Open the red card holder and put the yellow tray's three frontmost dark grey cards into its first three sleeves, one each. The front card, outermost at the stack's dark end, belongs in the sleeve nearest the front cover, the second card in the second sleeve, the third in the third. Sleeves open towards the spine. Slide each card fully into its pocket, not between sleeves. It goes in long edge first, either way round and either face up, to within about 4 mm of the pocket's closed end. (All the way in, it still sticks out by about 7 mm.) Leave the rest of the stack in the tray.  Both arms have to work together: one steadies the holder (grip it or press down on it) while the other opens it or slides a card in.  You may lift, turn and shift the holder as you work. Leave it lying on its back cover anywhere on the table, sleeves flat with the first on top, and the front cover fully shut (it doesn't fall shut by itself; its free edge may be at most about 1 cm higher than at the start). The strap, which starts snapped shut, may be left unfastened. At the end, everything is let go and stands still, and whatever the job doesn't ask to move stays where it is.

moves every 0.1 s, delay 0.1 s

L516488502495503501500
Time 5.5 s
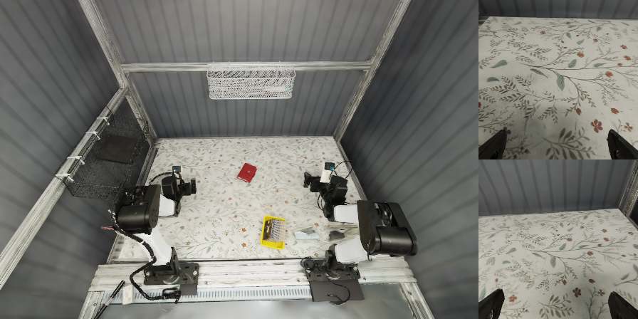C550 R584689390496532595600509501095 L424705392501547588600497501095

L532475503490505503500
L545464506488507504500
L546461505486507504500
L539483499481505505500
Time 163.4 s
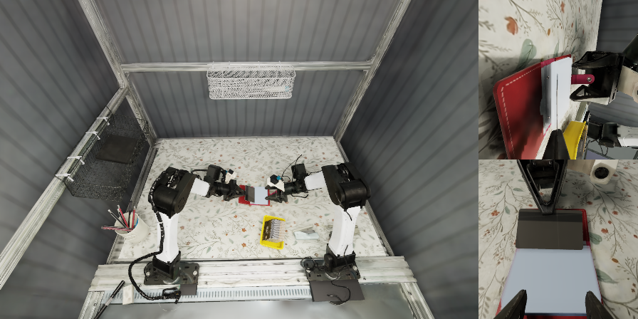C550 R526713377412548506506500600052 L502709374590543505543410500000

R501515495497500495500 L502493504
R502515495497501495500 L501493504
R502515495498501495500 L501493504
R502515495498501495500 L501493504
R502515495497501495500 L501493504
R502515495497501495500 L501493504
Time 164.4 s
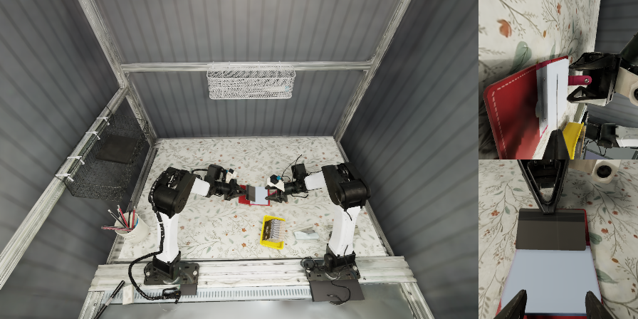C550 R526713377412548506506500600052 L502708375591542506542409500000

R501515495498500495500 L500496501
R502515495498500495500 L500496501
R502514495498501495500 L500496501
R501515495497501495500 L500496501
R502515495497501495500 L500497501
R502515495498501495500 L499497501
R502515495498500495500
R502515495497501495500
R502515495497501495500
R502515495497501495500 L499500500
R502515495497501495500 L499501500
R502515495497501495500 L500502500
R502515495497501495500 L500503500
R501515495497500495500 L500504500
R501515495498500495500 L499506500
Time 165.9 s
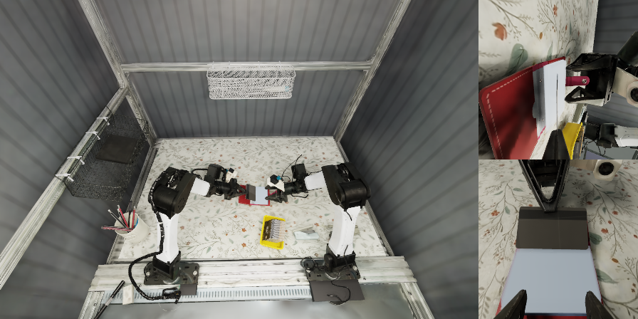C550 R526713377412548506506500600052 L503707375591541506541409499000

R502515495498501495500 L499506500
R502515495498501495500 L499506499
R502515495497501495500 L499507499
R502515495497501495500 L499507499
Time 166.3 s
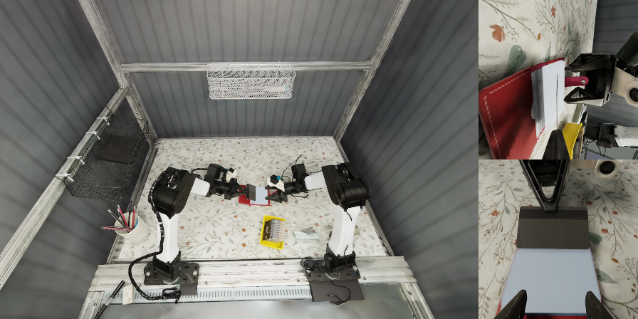C550 R526713377412548506506500600052 L503707375591540506541409498000

R502515495497501495500 L499507499
R502515495497501495500 L499507499
R501515495498501495500 L499507499
R501515494497500495500 L499507499
R502515495498501495500 L499507499
R502515495498501495500 L499507499
R502515495497501495500 L499506499
R502515495498501495500 L499504499
R502515495497501495500 L499502500
R501515495497500495500
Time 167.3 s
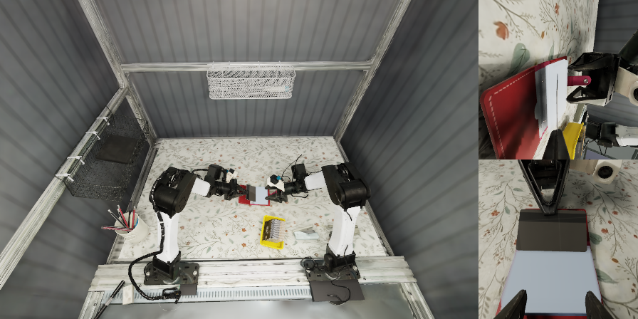C550 R526713377412548506506500600052 L503709375591541506541409498000

R502515495498501495500
R502515495498501495500
R502515495497501495500 L499502500
R502515495497501495500 L498502501500499500500
R502515495497501495500 L498502501
R502515495498501495500 L497502501
R502515495498501495500 L497503500
R502515495497501495500 L498503499
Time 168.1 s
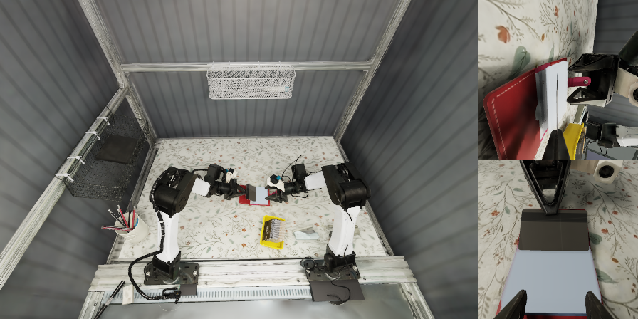C550 R526713377412548506506500600052 L502709376591541506541409498000

R501515495497500495500 L498503499
R502515495498501495500 L499502499
R502515495498501495500 L499502499
R502515495497501495500 L499502499
R502515495497501495500 L499502499
R501515495498500495500 L499502499
R502515495497501495500 L499501499
R502515495498501495500
R502515495498501495500
R502515495497501495500 L499501499
R502515495497501495500
R501515495497501495500
R501515495497500495500
R502515495498500495500
R502515495497501495500 L499501498
R502515495497501495500
R502515495497501495500
R501515495498500495500
R502515495497501495500
R502515495498501495500
R502515495497501495500
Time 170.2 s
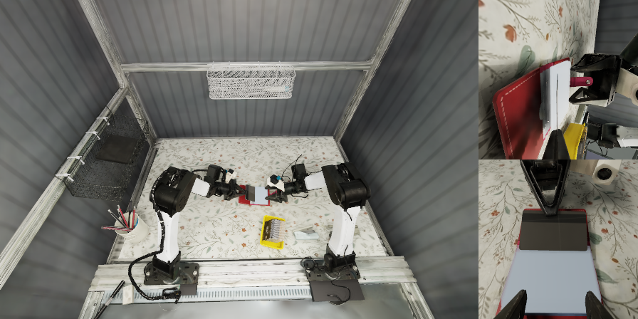C550 R526713377412548506506500600052 L502710375591541506541409499000

R502515495497501495500
R502515495498501495500
R502515495497501495500 L500500501
R502515495497501495500
R502515495498501495500
R502515495498501495500 L501500501
R502515495497501495500 L501501501
R502515495497501495500
R502515495497501495500
R502515495498501495500 L501502500
R502515495497501495500 L501502500
R502515495497501495500 L501503500
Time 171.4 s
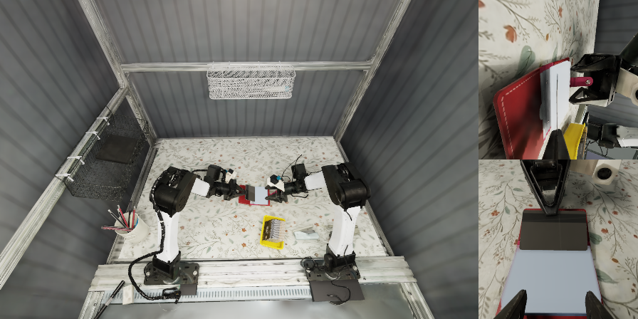C550 R526713377412548506506500600052 L502709376591541507541409498000

R502515495497501495500 L501503500
R502515495498501495500 L501503500
R502515495497501495500 L500503500
R502515495498501495500 L500503500
R502515495497501495500 L501503500
R502515495497501495500 L501503500
R501515495497500495500 L500503500
R501515495498500495500 L501503500
R502515495498501495500 L501503500
R502515495498501495500 L501503500
R502515495497501495500 L501503500
R501515495497500495500 L501503500
R502515495497501495500
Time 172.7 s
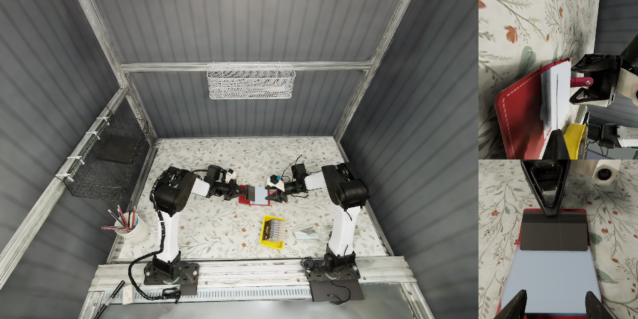C550 R526713377412548506506500600052 L502710376591541507541409498000

R502515495498501495500
R502515495497501495500
R502515495497501495500
R502515495497501495500
R502515495498501495500
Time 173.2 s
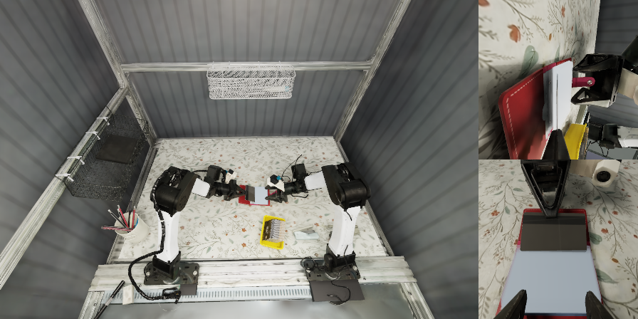C550 R526713377412548506506500600052 L502710376591541506541409499000

R502515495498501495500 L501500500499499500500
R502515495498501495500
R501515495497501495500
R501515495497500495500 L500502500
R502515495498500495500 L500502500
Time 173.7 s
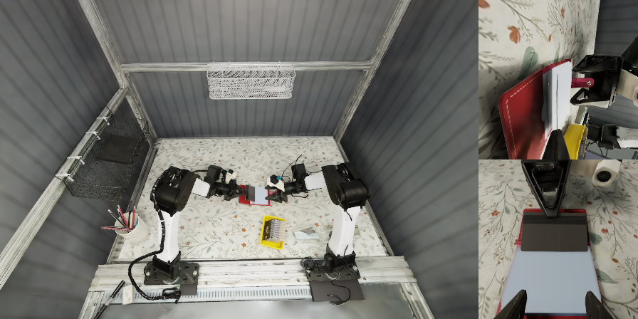C550 R526713377412548506506500600052 L502710376591540507541409499000

R502515495498501495500 L499502500
R502515495497501495500 L499502499
R502515495497500495500 L499502499
R502515495498501495500 L500502499
R502515494497501495500 L500502499
R502515495498501495500 L500502499
R502515495497501495500 L499502499
R502515495497501495500 L499502499
R502515495498501495500 L499502499
R502515495498501495500 L499502499
R502515495498501495500 L499502499
R502515495497501495500 L499502499
R502515495497500495500 L500502499
R502515495498501495500 L500502499
R501515495498501495500 L499502499
R502515495497501495500 L499502499
R502515495497501495500 L499502499
R502515495498500495500 L499502499
R502515495498500495500 L499502499
R502515495498501495500 L499502499
R501515495497501495500 L499502499
R502515495497501495500 L499502499
R502515495498500495500 L499502499
R502515495498500495500 L500502499
R501515495498501495500 L500502499
R501515495497501495500
R502515495497501495500
R502515495498500495500 L499500500
R502515495498500495500 L499497500
R502515495497501495500 L499496500501500500500
R502515495497501495500 L500494500
R502515495497501495500 L501494499
R502514495498500495500 L502493499
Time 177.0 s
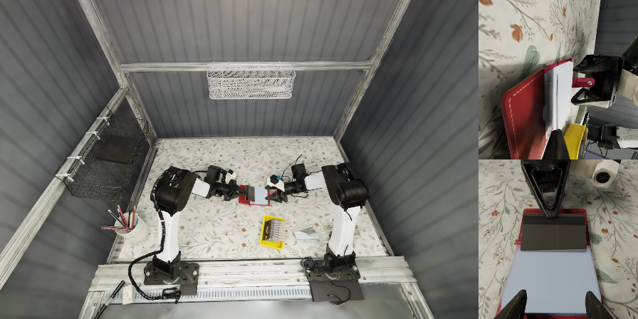C550 R526713377412547506506500600052 L502711375591541507541409500000

R502515495497501495500 L502494500
R502515495498501495500 L502493501
R502515495498501495500 L502494501
R501514495498500495500 L503494501
R502515495497501495500 L503495501
R502515495498501495500 L502496501
R502514495498501495500 L502496501
R502515495498501495500 L502496501
R502515495497501495500 L502496501
R502515495497501495500 L502496501
R502515495498501495500 L502496501
R502515495498501495500 L502496501
R502515495497501495500 L501496501
R502515495498500495500 L501496501
R501515495498500495500 L501496501
R501515495497501495500 L500496501
R502515495497501495500 L500496501
R502515495498501495500 L500496501
R502515495498500495500 L500496501
R502515495498501495500 L500496501
R502515495497501495500 L500496501
R502515495497501495500 L500496501
R502515495497501495500 L500497501
R501515495498501495500 L500497501
R502515495498501495500 L500497501
R502515495498500495500 L500497501
R502515495498500495500 L500497501
R502515495497501495500 L500497501
R502515495497501495500 L500497501
R502515495498501495500 L500497501
R502515495498501495500 L500498500
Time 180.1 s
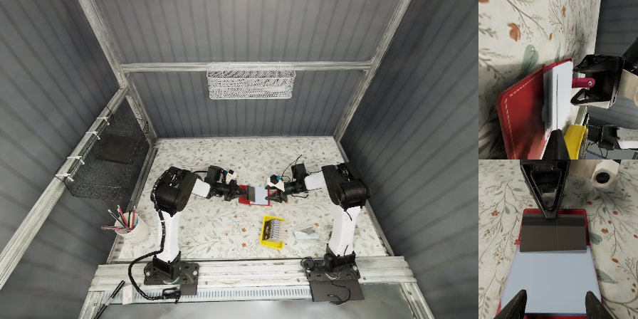C550 R526713377412547506506500600052 L502710375591541507541409500000

R502515495498500495500
R502515495497500495500
R502515495497501495500
R502515495498501495500 L501500500
R501515495498500495500
R502515495498501495500
R502515495498501495500 L502499500
R502515495497501495500 L502500500
R502515495497501495500 L502500500
R502515495498501495500 L502499500
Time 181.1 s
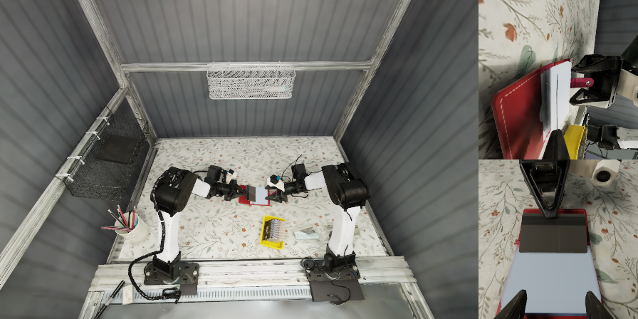C550 R526713377412547506506500600052 L503710375591540507541409499000

R501515495498500495500 L502499500501500500500
R502515495498500495500 L502500500
R502515495497501495500
R502515495498501495500
R501515495498500495500
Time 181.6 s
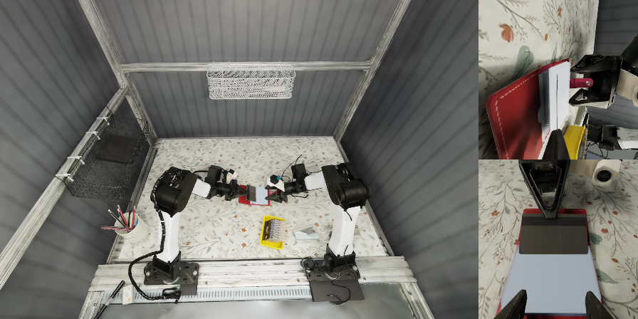C550 R526713377412547506506500600052 L503710375591540508541409498000

R502515495498501495500
R502515495497501495500
R502515495498501495500
R502515495497501495500
R502515495497501495500
R502515495498500495500 L501501500
R502515495498500495500 L501501500
R502515495497501495500 L501502500
R502515495497501495500 L501502500
R501515495498500495500 L502502500
R502515495498500495500 L502502500
R502515495498501495500 L502502500
R502515495498501495500 L503502499
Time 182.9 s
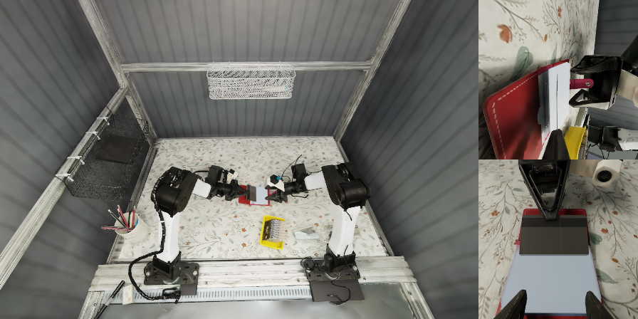C550 R526713377412547506506500600052 L504710376591541508541409498000

R502515495498501495500 L503502499
R502515495497501495500 L503502499
R502515495498500495500 L503502499
R502515495498501495500 L503502499
R502515495497501495500 L503502499
R502515495497501495500 L502502499
R502515495498500495500 L502502500
R502515495498501495500 L502502500
R502515495498501495500 L502502500
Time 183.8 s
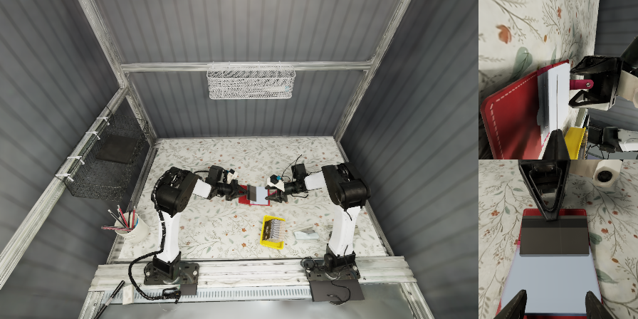C550 R526713377412547506506500600052 L504710376591541509541409498000

R502515495498501495500 L502502499
R502515495497500495500 L502502499
R502515495497500495500 L501500499499501501508
R502515495498501495500 L501498499499501502508
R501514495498501495500 L501497499498501503510
R502515495498500495500 L498496501498501504506
R502515495498501495500 L495498504498501508500
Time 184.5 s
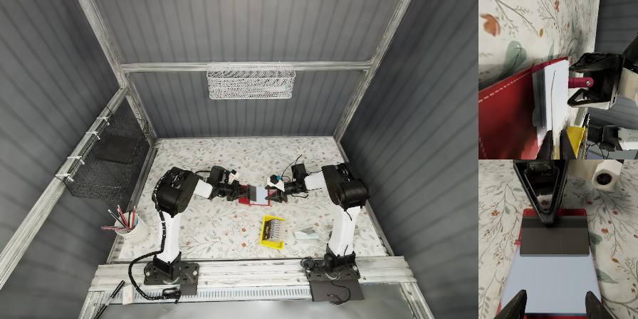C550 R526713377412547506506500600052 L506710375591542506542409499011

R502515495498501495500 L494500504498503513500
R502515495498501495500 L494502503498504516500
R502515495498501495500 L493504501498504518500
R502515495498501495500 L490509497496504520500
